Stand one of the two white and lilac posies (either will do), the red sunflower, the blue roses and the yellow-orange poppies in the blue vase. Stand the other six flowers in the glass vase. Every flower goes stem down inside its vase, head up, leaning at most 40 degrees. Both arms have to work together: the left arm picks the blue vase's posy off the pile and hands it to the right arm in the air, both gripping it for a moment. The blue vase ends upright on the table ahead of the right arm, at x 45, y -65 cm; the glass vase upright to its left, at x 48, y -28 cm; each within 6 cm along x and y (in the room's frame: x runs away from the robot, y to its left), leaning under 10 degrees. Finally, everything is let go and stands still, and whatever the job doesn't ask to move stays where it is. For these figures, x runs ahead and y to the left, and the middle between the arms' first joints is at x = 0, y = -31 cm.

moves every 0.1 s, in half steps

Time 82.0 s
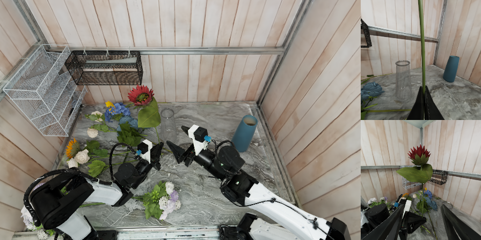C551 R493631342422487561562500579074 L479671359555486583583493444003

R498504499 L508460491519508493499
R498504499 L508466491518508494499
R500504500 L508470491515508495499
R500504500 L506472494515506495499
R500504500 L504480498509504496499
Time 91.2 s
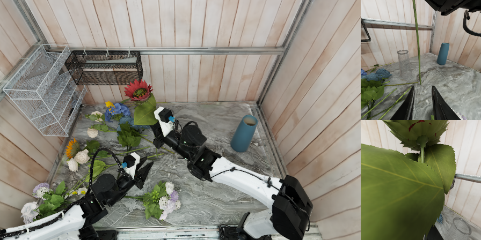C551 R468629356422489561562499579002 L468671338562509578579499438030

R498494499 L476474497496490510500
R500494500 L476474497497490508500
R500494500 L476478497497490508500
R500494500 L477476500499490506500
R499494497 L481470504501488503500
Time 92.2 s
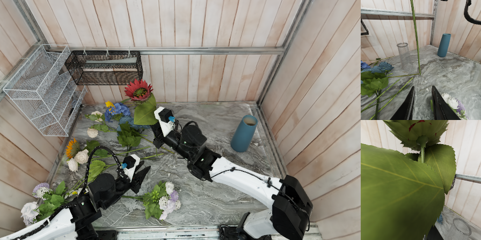C551 R468629356422489561562499579002 L466672335560522577579501438030

L491458511510492492500
L492468509509494494500
L496484507505496496500
L497494505
L498494503
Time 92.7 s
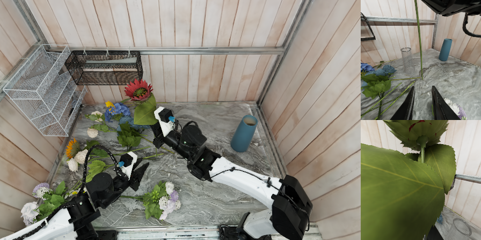C551 R468629356422489561562499579002 L465667336558517580581501441030

L499496502
hold
hold
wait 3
R540474511502512501499
R581450522504526500499
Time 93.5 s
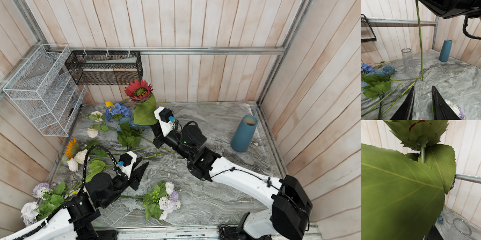C551 R469628357422489562563499578002 L465667336558516580581500441030

R617428528507538500499
R639410530512546500499
R627420527511542497499
R607446525506538494499
R592474527499534490499
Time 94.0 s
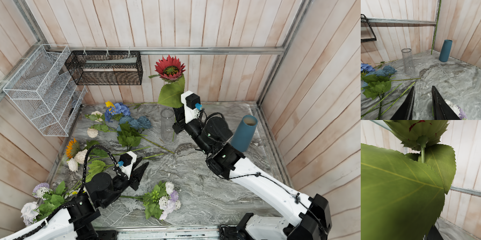C551 R492611363440479577579498561002 L465667336558516580581500441030

R563496520496526488499
R566494520497526489499
R575486519501526491499
R593476521503530492499
R574476511501524494499
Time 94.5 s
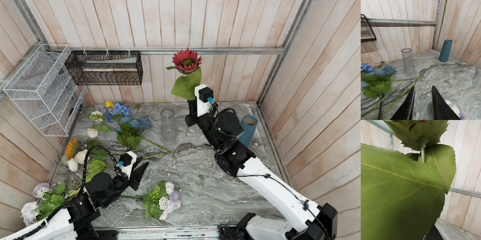C551 R505608368453480586588495547002 L465667336558516580581500441030

R571474507503524495499
R575482512501524494499
R593486521501530494499
R573490512500524493499
R570488508501522494499
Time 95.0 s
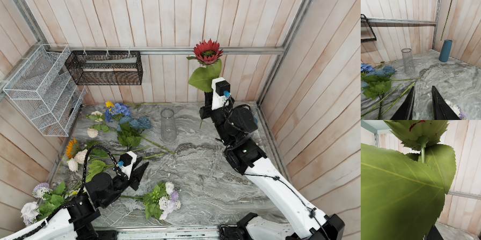C551 R518604372466478591594494534002 L465667336558516580581500441030

R575488509501522494499
R594488516503528495499
R568492507501520494499
R565492505503518495499
R570492508503520495499
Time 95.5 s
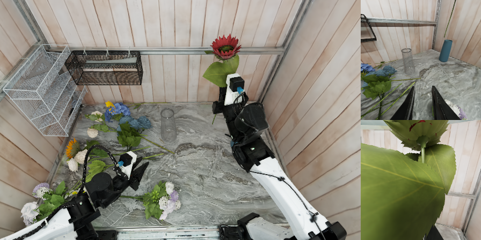C551 R532602376480477595598493519002 L465667336558516580581500441030

R588490515505526496499
R567490506505520496499
R562488506505516496499
R567488509505518496499
R585488515507522497499
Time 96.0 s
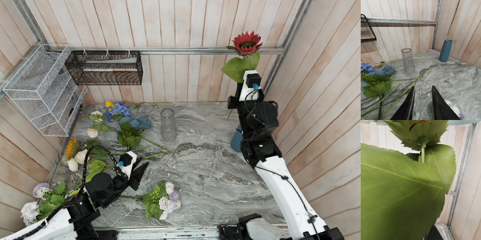C551 R549601380495475597600492503002 L465667336558516580581500441030

R559490511505516496499
R556492516505512496499
R559494518505510496499
R572494521505512496499
R554494515504508498499
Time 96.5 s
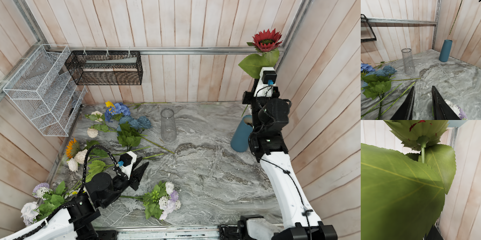C551 R564602385507474596599491490002 L465667336558516580581500441030

R540492511506504499499
R534490510
R537492509506502499499
R531494507
R522494507503500499499
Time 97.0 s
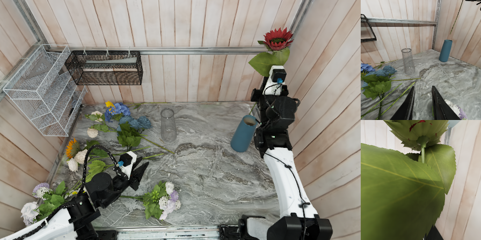C551 R572602388511472595599491486002 L465667336558516580581500441030

R517492503
R515492502503500499499
R515494502
R517496503
R517496503501502498499
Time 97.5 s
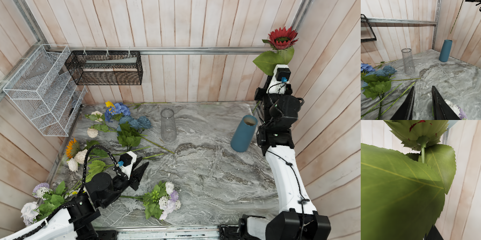C551 R576602389512472595598491485002 L465667336558516580581500441030

R511496502
R504496500
R503494499
R502496497
R502496497
R502496497
R501498498
hold
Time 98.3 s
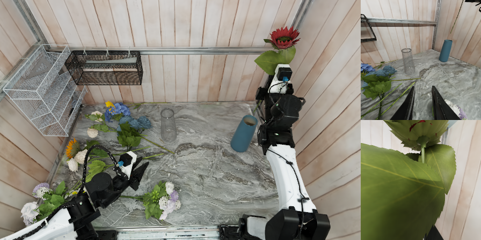C551 R577602389512471595598491485002 L465667336558516580581500441030

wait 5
R501528498501500498507 L491502506493492503500
R500558496 L481504512485484505500
R499584497 L474500515480478506500
R499598502 L468492520474470507500
R500588500 L462496523469466509500
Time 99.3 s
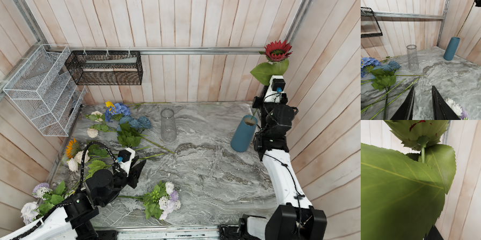C551 R577614390512473595598490485003 L461666338549524584586498450030

R500580500 L457504523463462510500
R501582503 L451518521459460512500
R501586510502500501500 L447520521458456514500
R504592512498500503500 L443520519458456514500
R507592516491500506500 L442518518458456514500
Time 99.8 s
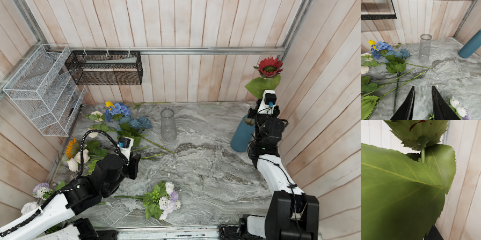C551 R577630391512473596598490485003 L454666343527547584596495471030

R509590515488498511500 L440516517459456512500
R510592518483498515500 L441518515460456511500
R512600519479498518500 L442522513460456511500
R511606521476496520500 L442522513462456507500
R511612521473496521500 L443522516464454506500
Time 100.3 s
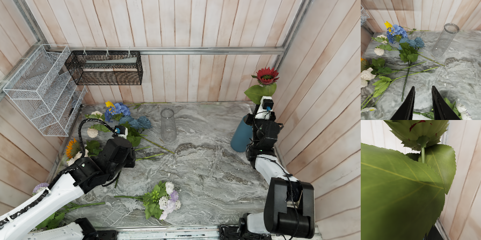C551 R579643395514482597599495485003 L447668348506565576600496495030

R511614521473496521500 L444522517467454500500
R508618521473496521500 L447524517469454497500
R504594512478498517500 L449526518469452493500
R501566503484498511500 L455526519471452489500
R498538496490498508500 L460526519471452486500
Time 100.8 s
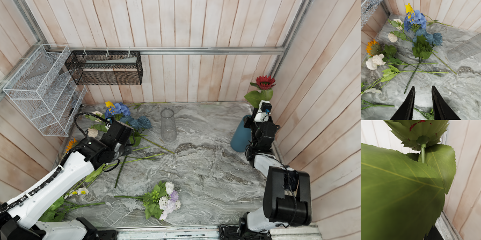C551 R582657398514494599599502487003 L436671356486578561595494529030

R498532496491498506500 L462528519472454485500
R498532496491500506500 L461528518472454485500
R498532496491500506500 L463530517472452485500
R498532496492500505500 L464530515472452485500
R498526496493500503500 L464530515470452484500
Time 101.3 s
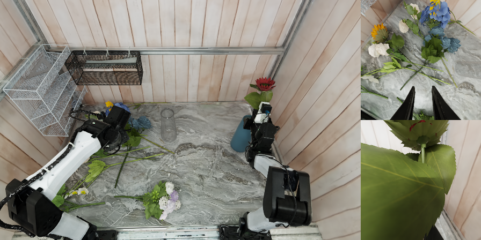C551 R581659398513496599599504487003 L429675364479587545581490557030

R498516499 L464530513470452484500
R499510502 L465530511470452484500
R499506502 L464532508470452484500
R499504502 L465532507467452484500
L477526495472466487500
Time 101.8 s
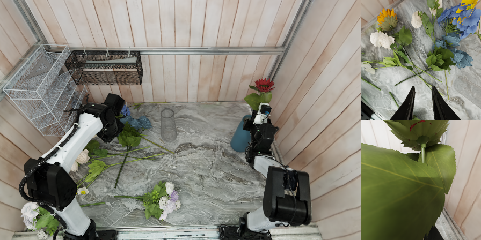C551 R581661398513498599599504487003 L421678372478593529559489580030

L480524490473470490500
L483524485473472490500
L481522493473470490500
L484522488476478492500
L488522481477480495500
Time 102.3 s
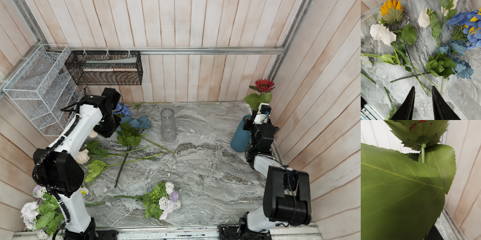C551 R581661398513498599599504487003 L418680376481596520546491588030

L490520478477482495500
L491518485477482495500
L487520487477482495500
L486522484477482495500
L488520481477482495500
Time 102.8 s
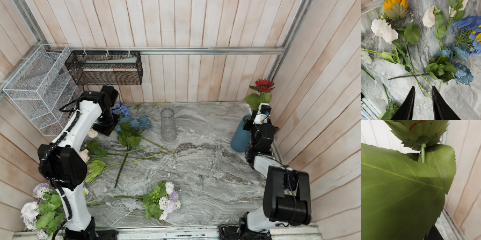C551 R581661398513498599599504487003 L416681378483598514536493593030

L493518477479486496500
L497516475480492497500
L499516471481496500500
L498514473483496501500
L497514475483496501500
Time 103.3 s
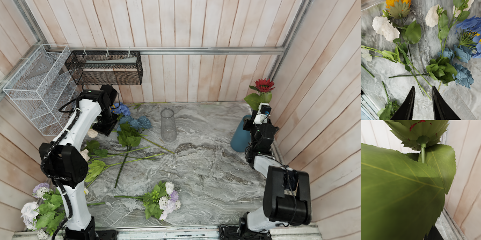C551 R581661398513498599599504487003 L415682378484598511533495594030

L499514476483496501500
L499512478486498500500
L499508483490498501500
L499502487
L500500493
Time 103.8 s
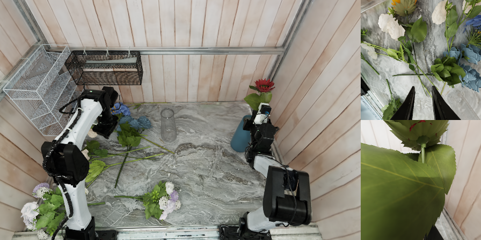C551 R581661398513498599599504487003 L415683375483599504531501595030

hold
hold
hold
hold
R500500500500500500533 L490528496503496507500
R500500500500500500533 L482558491503492514500
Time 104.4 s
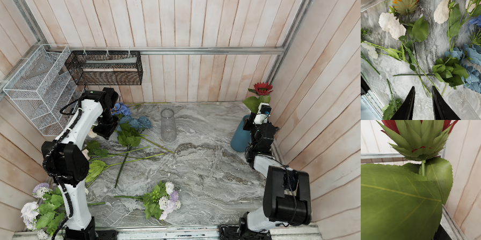C551 R581661398513498599599504487025 L415687373482598501530504595030

R500498500500500500518 L474578489506488520500
L476544504516490520500
L474530515525490520500
L471530517528488522500
L467548508524486527500
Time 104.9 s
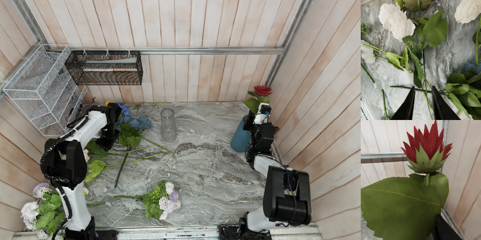C551 R581661398513498599599504487034 L410701369474596498523509597030

L475536510521490523500
R495496471 L478532517521492520500
R490492440 L477530521520494517500
R488490414 L474538515517494518500
R491480428 L478528512515496514500
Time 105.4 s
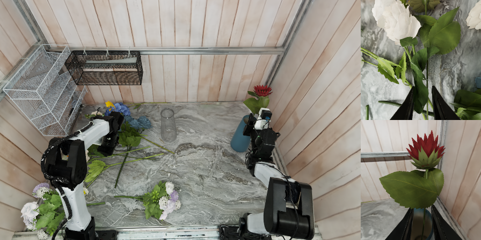C551 R580660389513498599599504487034 L406713368464593501516505599030

R486484432503496499500 L479530515511498512500
R483498428 L478532517511500509500
R482510427496494500500 L477534514506500509500
R468508435496484500507 L469548509505500508500
R451512446496474500507 L465558511503502507500
